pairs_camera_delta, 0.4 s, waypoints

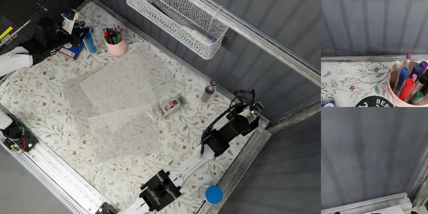R 361 21 966, 73 -45 51, 62 75 -23, 57. L -334 -344 1062, 60 -54 59, 76 62 -20, 30. Camera 1120, 0 -29 -96

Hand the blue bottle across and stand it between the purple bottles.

R: position x=-44 y=+24 z=-15 rotation rx=-0.2 ry=-1.7 rz=-2.4 grip=+1 | L: position x=+20 y=+56 z=-46 rotation rx=+1.5 ry=+7.0 rz=+17.0 grip=-30
